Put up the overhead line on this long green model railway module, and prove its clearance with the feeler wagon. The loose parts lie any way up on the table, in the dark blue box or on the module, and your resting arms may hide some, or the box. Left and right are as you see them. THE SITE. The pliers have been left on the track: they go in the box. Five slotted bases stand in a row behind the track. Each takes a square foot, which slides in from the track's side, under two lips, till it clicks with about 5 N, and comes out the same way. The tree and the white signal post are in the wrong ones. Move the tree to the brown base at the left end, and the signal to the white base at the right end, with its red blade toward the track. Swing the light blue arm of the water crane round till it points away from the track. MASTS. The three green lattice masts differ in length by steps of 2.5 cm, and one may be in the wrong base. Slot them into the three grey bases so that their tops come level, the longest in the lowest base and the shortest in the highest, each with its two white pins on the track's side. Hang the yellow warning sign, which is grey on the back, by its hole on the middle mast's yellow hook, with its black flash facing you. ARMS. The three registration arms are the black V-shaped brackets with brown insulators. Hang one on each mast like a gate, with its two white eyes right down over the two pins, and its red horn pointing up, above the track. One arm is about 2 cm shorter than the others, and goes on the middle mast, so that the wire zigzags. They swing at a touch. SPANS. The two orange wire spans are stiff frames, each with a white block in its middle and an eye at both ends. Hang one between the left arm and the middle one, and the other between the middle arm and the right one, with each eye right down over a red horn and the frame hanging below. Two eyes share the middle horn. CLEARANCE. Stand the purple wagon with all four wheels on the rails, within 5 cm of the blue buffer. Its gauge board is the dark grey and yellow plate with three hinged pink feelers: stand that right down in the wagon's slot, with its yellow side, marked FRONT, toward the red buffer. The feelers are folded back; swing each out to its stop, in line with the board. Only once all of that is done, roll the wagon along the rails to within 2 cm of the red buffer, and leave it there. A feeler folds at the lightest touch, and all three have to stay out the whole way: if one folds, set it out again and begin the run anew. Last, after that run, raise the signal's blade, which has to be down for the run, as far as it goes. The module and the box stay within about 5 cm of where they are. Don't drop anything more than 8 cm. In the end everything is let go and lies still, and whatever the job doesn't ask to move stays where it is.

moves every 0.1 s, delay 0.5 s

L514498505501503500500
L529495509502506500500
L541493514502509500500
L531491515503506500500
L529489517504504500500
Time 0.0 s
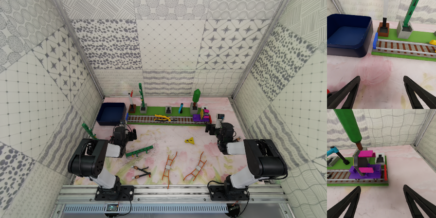C550 R590697384500538592600506498092 L441710378498553584600495506092

L531491515503504500500
L539491516503506500500
L529491514503505500500
L528492513503504500500
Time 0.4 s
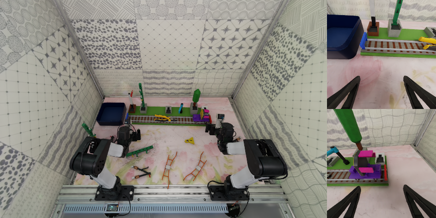C550 R590697384500538592600506498092 L450710379505553584600495497092

L531493513503504500500
L539491516503506500500
L531491513503505500500
L529491514503504500460
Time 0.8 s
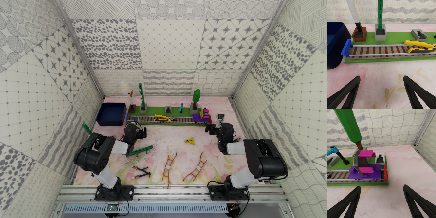C550 R590697384500538592600506498092 L460708382511552585599496490092

L531493513503505500460
L540493516503507500460
L532493512502506500460
L532492513503506500460
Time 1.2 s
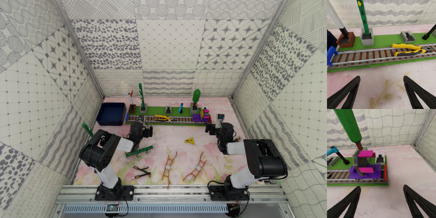C550 R590697384500538592600506498092 L473706386519549585598496481092

L534493512503506500475
L543493514503508501493
L534494511502507501500
L533493511502507501500
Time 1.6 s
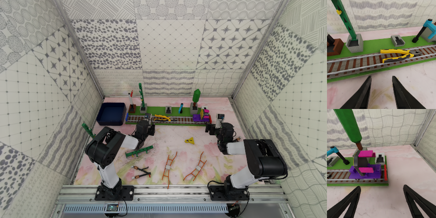C550 R590697384500538592600506498092 L483704389525547585596496474035

L535494512502507501500
L543495514502509501500
L536496509502508501500
L535496509502508501500
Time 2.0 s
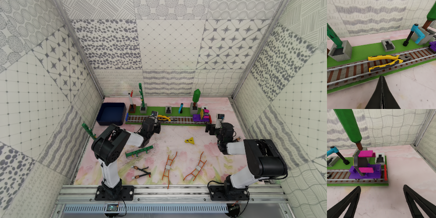C550 R590697384500538592600506498092 L494702392531544584594496467000

L536495510502509501500
L545494513502510500500
L537495509502509500500
L537496508502509501500
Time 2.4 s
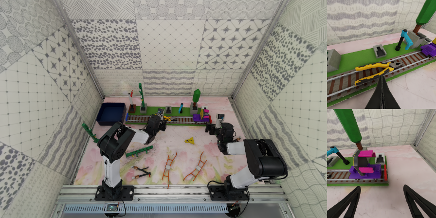C550 R590697384500538592600506498092 L503700396535542583593497462000

L538497508502509501500
L546496511502511501500
L537497507502509501500
L533500509501508501500
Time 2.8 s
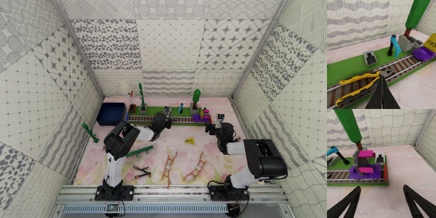C550 R590697384500538592600506498092 L516697400543540581589498454000

L529504512501506501500
L530506515501506501500
L528506512500506501500
L524506508500505501500
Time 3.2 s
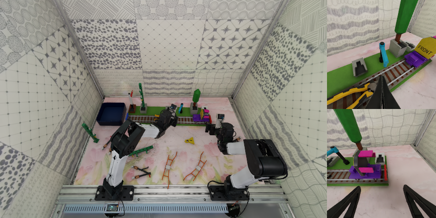C550 R590697384500538592600506498092 L525696403548538579586498449000

L517504504500504501500
L513504505
L510505507
L509505509
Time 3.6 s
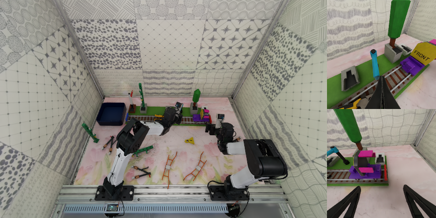C550 R590697384500538592600506498092 L534695407553536577583499444000

L509505508
L509506508
L509505507
L508504507
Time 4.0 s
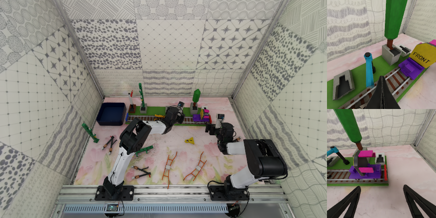C550 R590697384500538592600506498092 L539696409555536575581499442000

L507504506
L506503505
L505503503
L504503502
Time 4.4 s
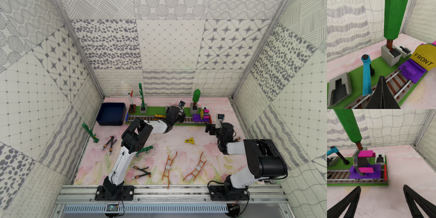C550 R590697384500538592600506498092 L541697411555537575581499441000

L504502502
L503502502
L502501501
hold
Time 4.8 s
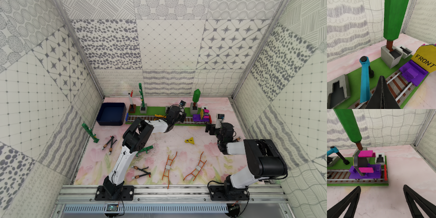C550 R590697384500538592600506498092 L542698412555537575581499441000

hold
hold
L497499502
L493499504
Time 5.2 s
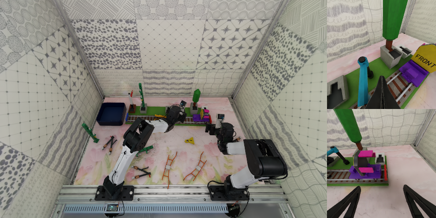C550 R590697384500538592600506498092 L543699412556537574580500440000

L485500505
L475500508
L469500511
L468499511
L473493511
L478489511502499498500
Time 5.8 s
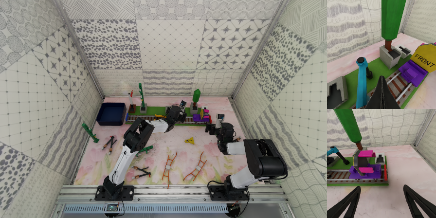C550 R590697384500538592600506498092 L543699412557537574579500439000

L481487512503499498500
L482487514503499498500
L484487518503499499500
L485486522503499499500
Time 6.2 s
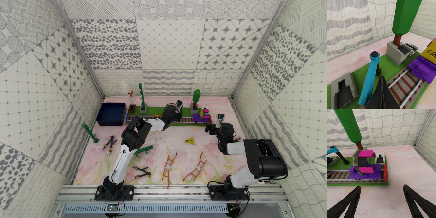C550 R590697384500538592600506498092 L537702416556539573579500439000

L489487525503499499500
L492492525
L496495525
L498495524
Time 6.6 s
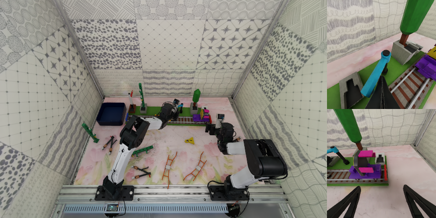C550 R590697384500538592600506498092 L531702419556539573579499439000

L500495522
L501494520
L505494518
L508493517
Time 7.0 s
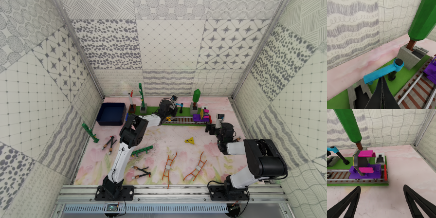C550 R590697384500538592600506498092 L529700426556537574579500439000

L506493512
L507493510
L508493508
L508493509
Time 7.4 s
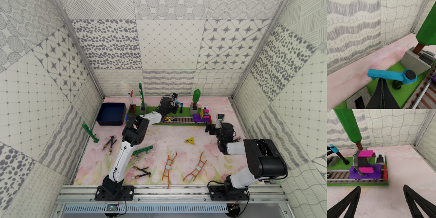C550 R590697384500538592600506498092 L531700432557538573579500439000

L505494507
L505494505
L507495505
L509495505
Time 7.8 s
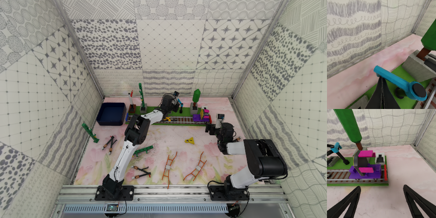C550 R590697384500538592600506498092 L533700436556538573579500439000

L510496504
L508497501
L506498499
L504498499
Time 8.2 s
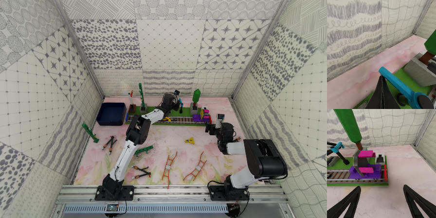C550 R590697384500538592600506498092 L534699438556538574579500439000

L504498499
L504498499
L504498499
L503498499
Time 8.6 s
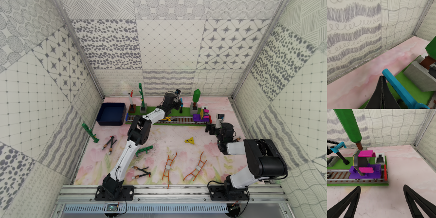C550 R590697384500538592600506498092 L536699440556537574580501439000

L503498499
L502498500
hold
hold
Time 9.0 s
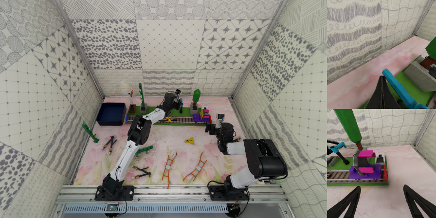C550 R590697384500538592600506498092 L536699440556537574580501440000

hold
hold
hold
L494503501499500499500
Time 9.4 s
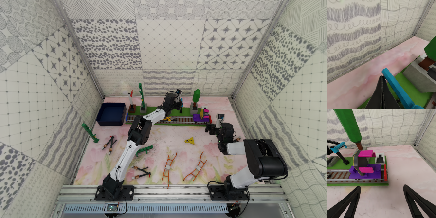C550 R590697384500538592600506498092 L537698440555537575580500440000

L488505502
L483502494
L480499484
L476490477
L475463480503500498500
L478447486506506500540
L479448489507512504540
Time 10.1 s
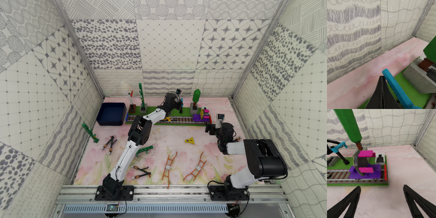C550 R590697384500538592600506498092 L537699440556536575580500440000

L478462487505518509540
L476483480500521514525
L477497474497523517518
L478501469496524518507
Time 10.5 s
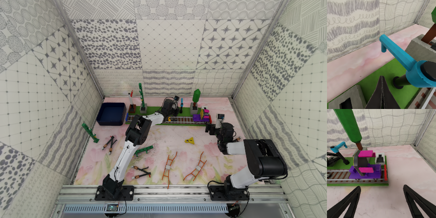C550 R590697384500538592600506498092 L532709431555546570579498439007

L479499467496525518500
L479494467496526517500
L478490468497526516500
L478485470498526516500
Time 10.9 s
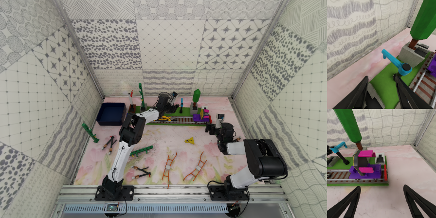C550 R590697384500538592600506498092 L527698429561545565570506429060

L478483470498526515500
L478483469497526515500
L477486467496526515500
L475493465495525516500
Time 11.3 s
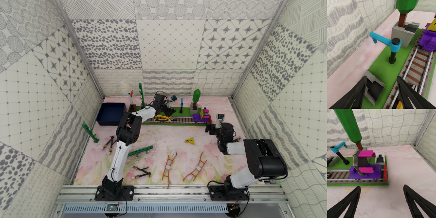C550 R590697384500538592600506498092 L523704422564560548551512415064

L474502462493525517500
L474510462491523517500
L478514467490519514500
L483521471490514511500
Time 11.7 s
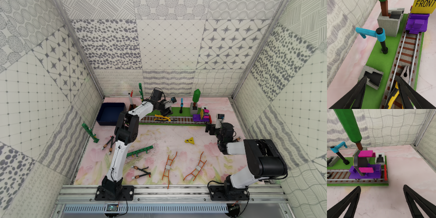C550 R590697384500538592600506498092 L519701417564570533529519406064

L487524475490510508500
L490522479491508506500
L492518483493506505500
L495515485494506505500
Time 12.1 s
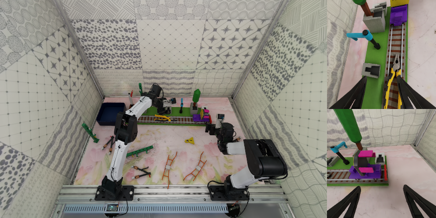C550 R590697384500538592600506498092 L515696412560577523508523403064

L496513486495505504500
L495513487495505504500
L495512487494504504500
L495510487494503503500
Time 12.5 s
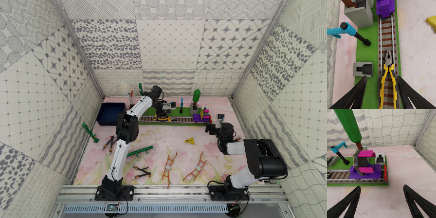C550 R590697384500538592600506498092 L513701407555583512494519402064

L495508488494502503500
L495506488495502502500
L495505488495501502500
L495505488495501502500
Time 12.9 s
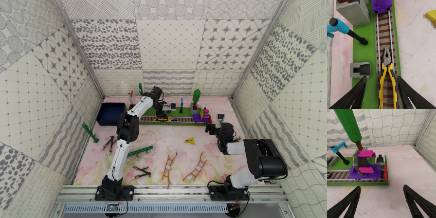C550 R590697384500538592600506498092 L513704407554584510490518402064

L495505489495501502500
L496504491496501502500
L497503493497501501500
L498503496
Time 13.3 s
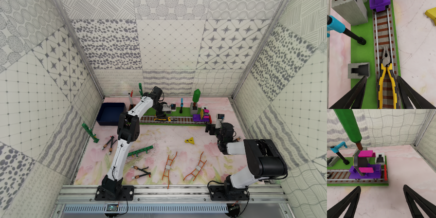C550 R590697384500538592600506498092 L513705406553584509489518402064

L499502498
hold
L500497501
L500497502
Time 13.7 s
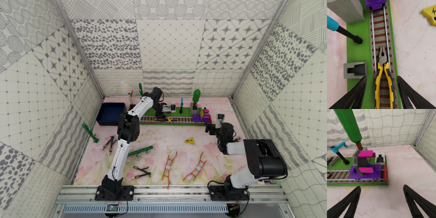C550 R590697384500538592600506498092 L512705404552585506488514402064

L501497502
L501497502
L501497501
L501497501
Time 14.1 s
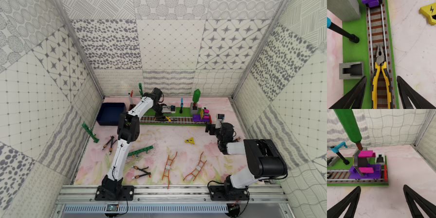C550 R590697384500538592600506498092 L511707403551586504487512402064

L501497501
L501497501
L507502501506497502500
L511506501511496505500
L512506501512495506500
L513497508513496504500
L511490516512496501500
L506495514508496500500
L502497511505496500500
L501500509504497501500
L501503507503497501500
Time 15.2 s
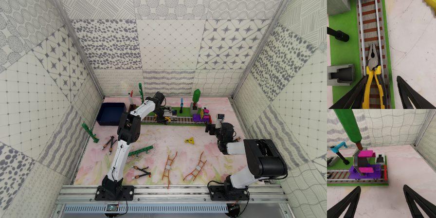C550 R590697384500538592600506498092 L514713400547588507487514402064

L502506507503497501500
L502507506502497501500
L502508504
L501508503
